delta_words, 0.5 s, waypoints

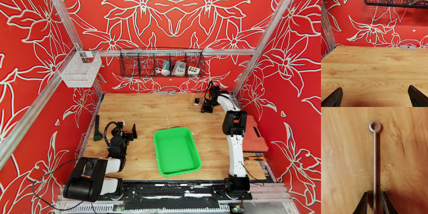R 323 857 686, -34 91 22, 27 -13 95, 22. L -216 736 465, -1 13 99, 100 -5 1, 92. Camera 873, -1 76 64, 100 1 0

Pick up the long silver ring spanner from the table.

R up 30 away 5 tipaway 3 tipright 1 close 22 L right 0
